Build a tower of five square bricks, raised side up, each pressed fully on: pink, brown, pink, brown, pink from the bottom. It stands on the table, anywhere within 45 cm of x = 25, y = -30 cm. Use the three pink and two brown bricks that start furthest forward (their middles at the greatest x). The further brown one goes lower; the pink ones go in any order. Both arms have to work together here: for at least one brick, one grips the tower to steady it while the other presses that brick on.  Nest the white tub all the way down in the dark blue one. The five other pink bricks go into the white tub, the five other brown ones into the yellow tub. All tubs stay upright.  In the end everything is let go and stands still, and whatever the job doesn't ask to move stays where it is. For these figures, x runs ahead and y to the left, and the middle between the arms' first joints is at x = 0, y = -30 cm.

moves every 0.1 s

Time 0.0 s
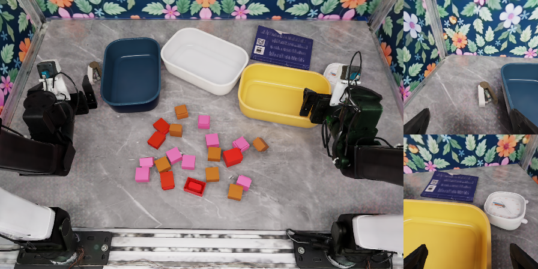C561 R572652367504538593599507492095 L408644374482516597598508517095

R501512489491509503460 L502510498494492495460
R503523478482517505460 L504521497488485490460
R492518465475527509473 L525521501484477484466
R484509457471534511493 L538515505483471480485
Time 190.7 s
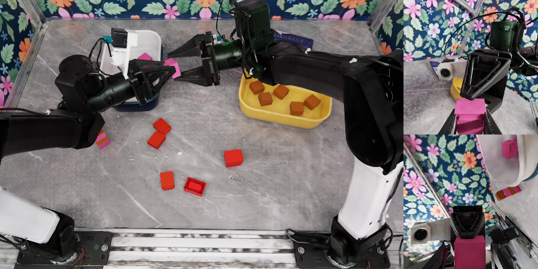C561 R477623364402519495520591464051 L478623364588500548544461419031

L499499502
L499499502
R509504497500499499500 L492507499495498502490
R518508494500498497500 L486514495491497504490
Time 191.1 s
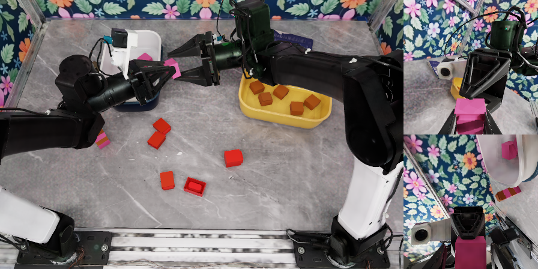C561 R477624364402520495520591464051 L477623364588502548544460420031

R535513488504495490500 L472526487479491508490
R551513485509494484500 L459534480470484512490
R561512480519489474500 L452541473460477516490
R563511476527485466500 L450549471452472520490
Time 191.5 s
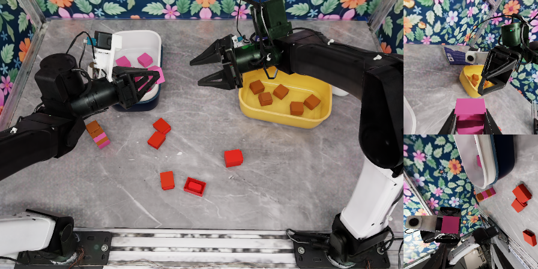C561 R491629364407536496536589473051 L467625359579520557558449437031

R562515476533483460500 L449554471448469521490
R565522475534483455500 L448550472447468522490
R565524477533484453500 L447545469447467522490
R566522483534486453500 L447542465448467522490
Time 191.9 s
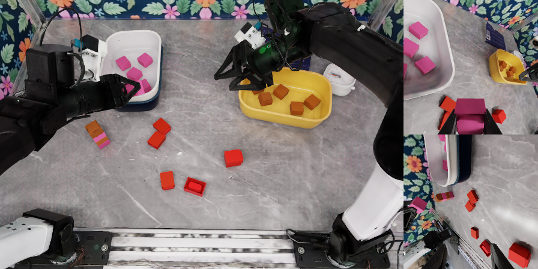C561 R508633360429571505571570507051 L454631356554558561581445481031

R567519486535487453500 L448539462448467521490
R567520486534488453500 L448539460448467521490
R562521485530489455500 L449537459448468521490
R554519485527489458500 L450532458450469521490
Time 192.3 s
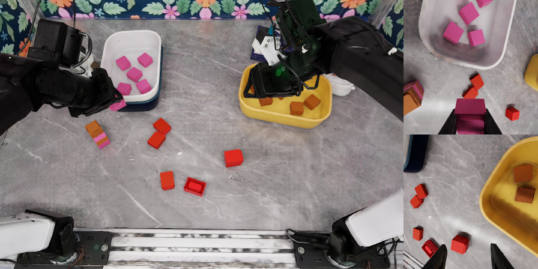C561 R526639354464590526591528532051 L443638351526588539589462527031

R540515487520491469500 L453527462454471519490
R528510488514493478500 L454524465458472519490
R516504494508495487500 L461521471467479515490
R508501497504497493500 L468518476475485511490
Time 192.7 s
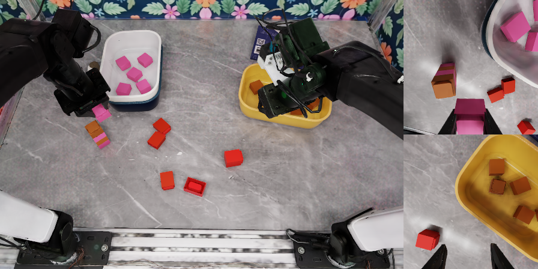C561 R533643351481591536592504540051 L433645349506599510582489556031

R504499499502498496500 L477513478484491507490
R502500497501498497500 L483509481489494505490
R502500496500498498500 L489505483492497504490
R501501495 L490504483493498504490
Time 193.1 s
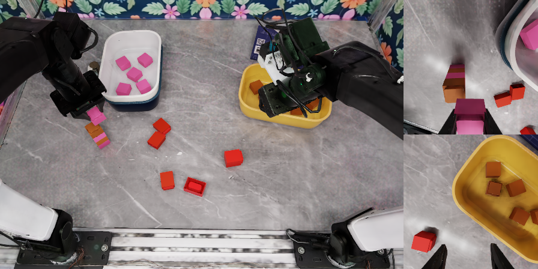C561 R534642351482591537591501540051 L430647348504600506580493560030

R501501495 L491504483493498504490
R501501495 L491504483493498504490
R501500497 L491504483493498504490
R501501497 L491504483493498504490
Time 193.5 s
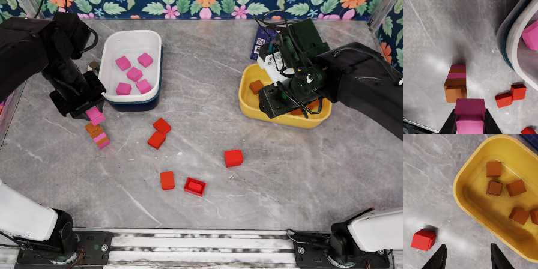C561 R534642351482591537591501542051 L429647348503600505580495560030

R501501498 L492504484493498503490
L494504487494498502490
L497502491496499501490
L499501495
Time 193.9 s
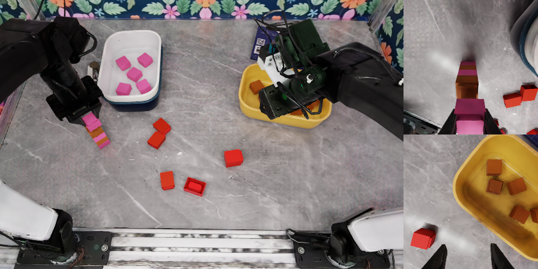C561 R534643350483591536591501542051 L427648345500600500579500561030

hold
hold
hold
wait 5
R489498504505501503508
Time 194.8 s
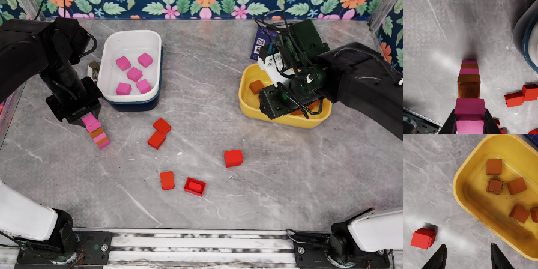C561 R534643350482591537591501542052 L427648344500600499579501561030

R478496508510503506508
R455495507518502511505
R437493506524503516500
R423492503527502519500
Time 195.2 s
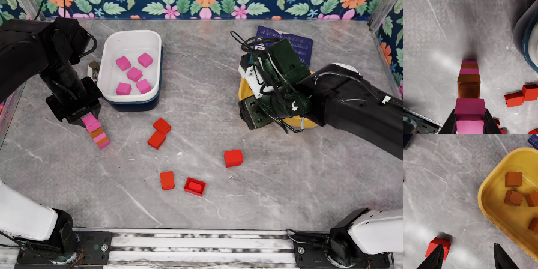C561 R520645347475585547588500547058 L427648344500600499579501561030

R416488504529503522500
R414486505530504524500
R414488505529504525500
R415490503528503524500
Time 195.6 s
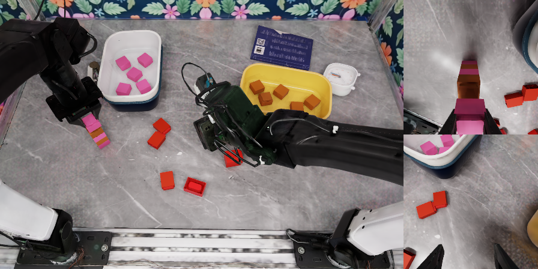C561 R493648342459566563584501554058 L427648344500600499579500561030

R416488501528503525500
R416485499529502525500
R417484497528502526500
R417483496528501525500
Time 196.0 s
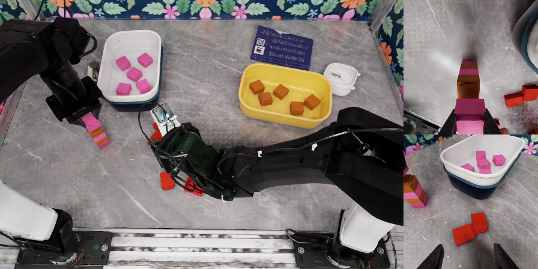C561 R467655338448545572581499559058 L427648344500600499579500561030

R415478496528500526500
R418477495527500525500
R424481494525499523500
R443487495519500518500
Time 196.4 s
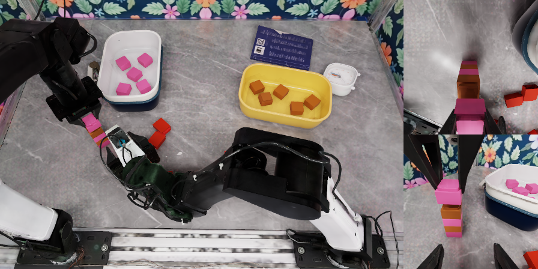C561 R440657334438519577578497563058 L427648344500600499579500561030

R460491497513500513500
R481489501508502510500
R491488503505502508500
R497491503503502506500
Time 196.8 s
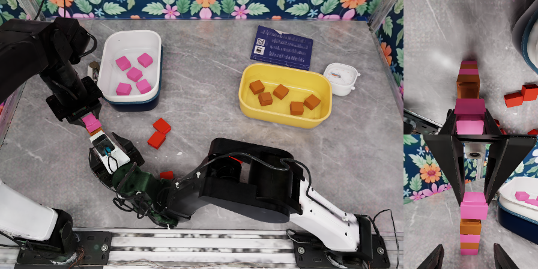C561 R433656334437509577577497563058 L427648344500600499579500561030

R498495502502502504500
R498498502501501504500
R498498502501501504500
R498499501501501503500
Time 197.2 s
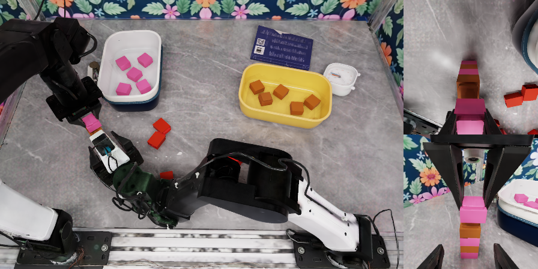C561 R432655334438506578578498563058 L427648344500600499579500561030

hold
hold
hold
hold
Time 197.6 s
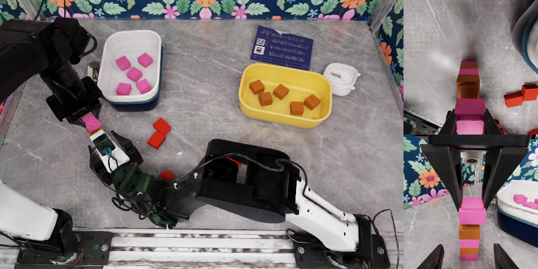C561 R432654335438505579579499562058 L427648344500600499579500561031

hold
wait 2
R497504502
R495507505499499499500
R489511513
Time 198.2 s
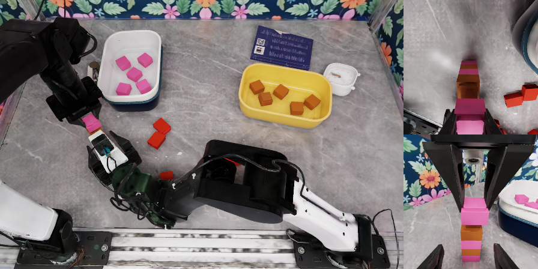C561 R431655335438504578578499562058 L427648344500600499579500561031

R485514521
R484513523
R489513524
R495509515499499497500
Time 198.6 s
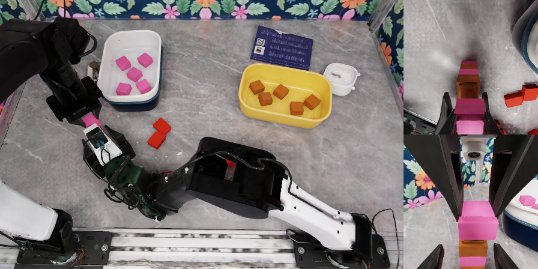C561 R427657341439504579579500561058 L427648344500600499579500561031

R497506507
R499505503
R499505502
R500505503499499498483
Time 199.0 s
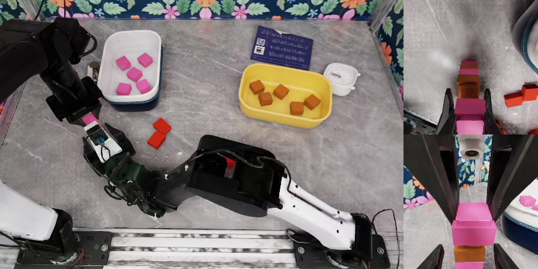C561 R426658342439504579579499562055 L427648344500600499579500561031

R500504503499499498483
R500504502499499499490
R500503501
hold
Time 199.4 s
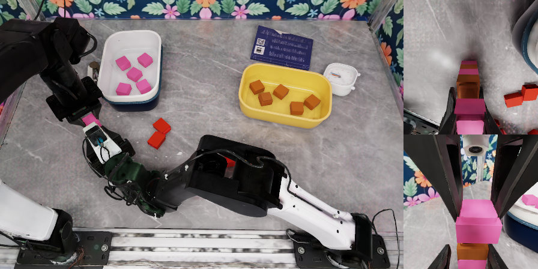C561 R426659342437505578578499563042 L427648344500600499579500561031

hold
R501501502500501500460
R501501501500501500460
R501501501500501500469
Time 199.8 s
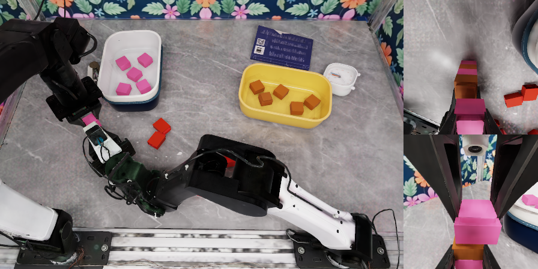C561 R426659342437505578578499563031 L427648344500600499579500561031

R500500500500501500469
R500501500500500500469
R501505500500500499490
R502509499499500497490
R502509500499500497490
R502509500499500497490
R502509499
R502509499499500497490
R502509499
R502509499
R501509499
R501509499
R501508499
R501508499
R501508500
R501508500
R501508499
R501508500
R501508500
R502508500
R502507500
R501507500
R501506500
R501506500 L497502501
R502506500 L493504502500502500490
R501506500 L492506502
R501506500 L492509502
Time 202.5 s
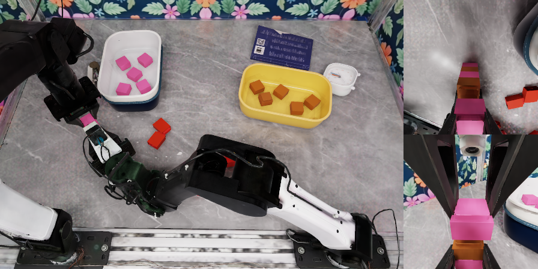C561 R426659342438505578578499563031 L425649345501600499579500561031

R501505500 L496509501
R501506500 L498508501
R501505500 L499507502
R501505500 L499506502
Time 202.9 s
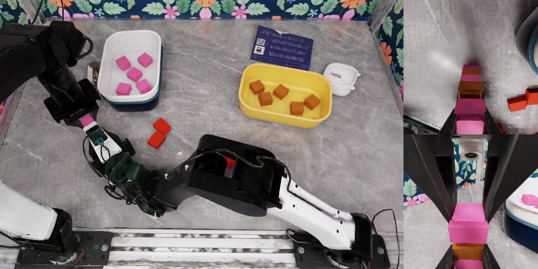C561 R426659342438505578578499563031 L425650345501600500580500560031

R501506500 L499506501
R501505500 L499506500
R501505500 L499505500
R501506500 L499504500
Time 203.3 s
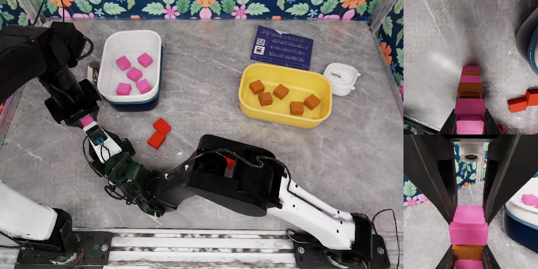C561 R426659342438505578578499563031 L425651345501600500580500560031

R501505500 L499504501
R501506500 L499504500
R501506500 L499503500
R501505500 L499503500
R501506500 L499503500
R501506500 L500503500
R501506500 L500502500
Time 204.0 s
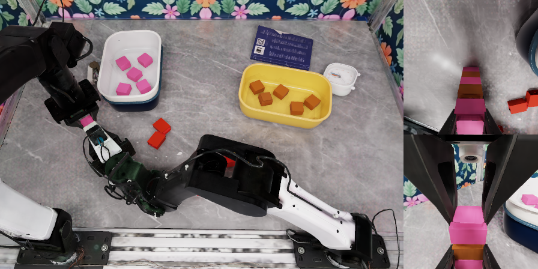C561 R426659342438505578578499563031 L425651345501600500580500560031

R501505500
R501505500
R501506500
R501505500
R501505500 L500502499500500500505
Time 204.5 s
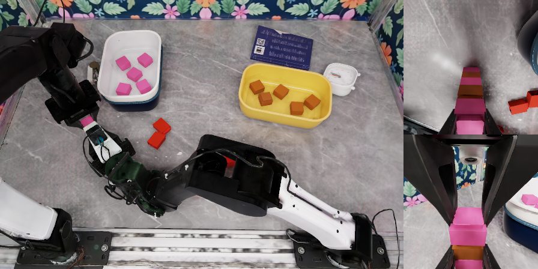C561 R426659342438505578578499563031 L425652345501600499580500560031

R501505499 L500505499
R501505500 L500508497498500501500
R501505500 L500510496497500501500
R501505499 L499513493497500502500
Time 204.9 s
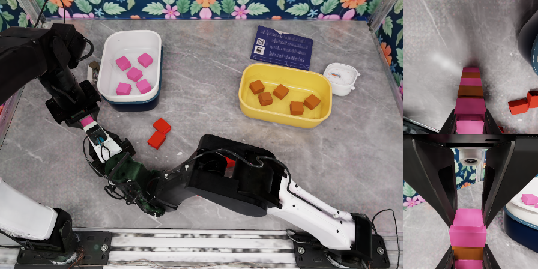C561 R426659342438505578578499562031 L425653345501600500580500560031

R501505499 L499516490497500503500
R501505499 L499517488495500504500
R501505499 L498518485493500504500
R501505499 L496520485489499502500
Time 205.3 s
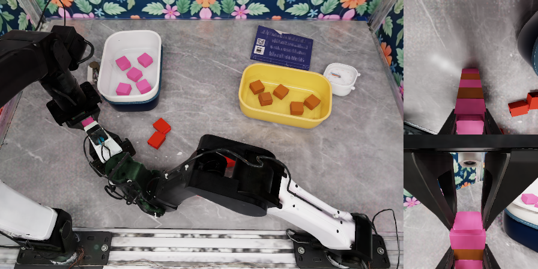C561 R426659342438505578578500562031 L425653345501600501580499560031

R501505499 L496523484485499500500
R501505499 L496524483484499500500
R500505499 L497526481484500500500
R500505499 L497526479487500502500
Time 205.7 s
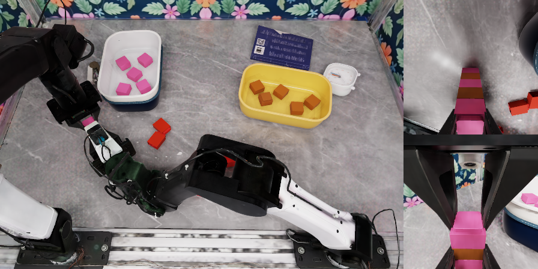C561 R426659342438505578578500562031 L425653345502600498580500560031

R500505499 L497527477488500503500
R500504499 L497525478489500503500
R500505499 L497527479488500503500
R500505499 L497527479488500503500
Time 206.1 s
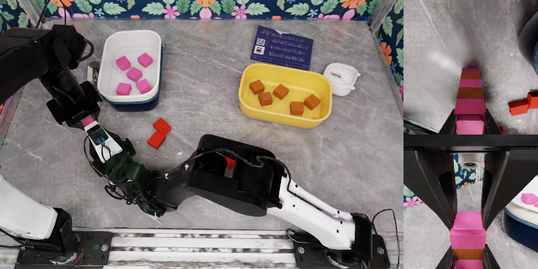C561 R426659342438505578578500562031 L425653345502600498580499560031

R500505499 L497526479488500503500
R500505499 L497526479488500503500
R500505499 L497526479487500503500
R500505499 L497526479487500503500
R500505499 L497526479487500503500
R500505499 L498510490495500503490
R500505499 L499493501502500502490
R500505499501500498532 L498495500
R500505499501500498532 L498496499
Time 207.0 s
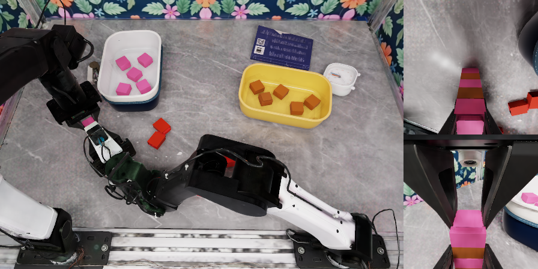C561 R427663342438510578578497562047 L425653345502600499580499560031

R500503499501500498527 L499497499501500502520
R496477501503500507500 L499497499501500502520
R495470502503500508500 L499497499501500502514
R495470502503500508500 L498497499
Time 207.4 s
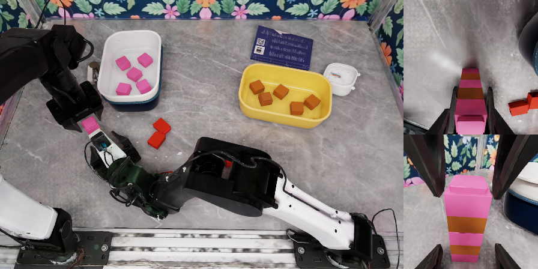C561 R428668342439513578578494562061 L425653345501600499580500560049

R495471501503500507500 L498497499
R495471501503500507500 L499497499
R500469497502500508500 L499490495499499501500
R506466492502501508500 L500483492498500500500
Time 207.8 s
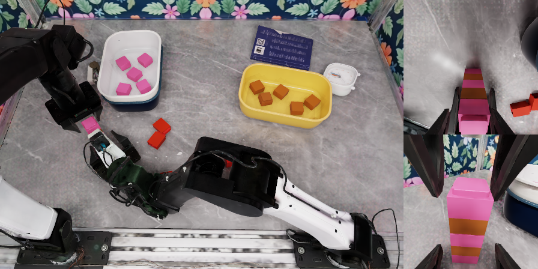C561 R428667342438513578578493563061 L424653344500600498580502561049

R514456483501501507500 L500465494502500500500
R519449476501501505500 L501448499507500499500
R515434476500501506500 L501436504514500499500
R509425482500501506500 L501432504517500498500
